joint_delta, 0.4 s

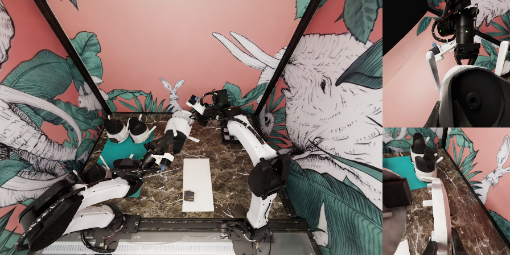R joints 23 111 109 -37 -35 -36, 447 -15 281, 37 77 -52, 93 -34 16, 16. L joints -35 75 20 77 3 64, 293 86 291, 72 -59 37, -1 -54 -84, 17. Camera -56 -34 795, 64 3 -77, 6 -100 1

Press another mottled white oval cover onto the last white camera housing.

R507469485516496499484 L500500500500500500484
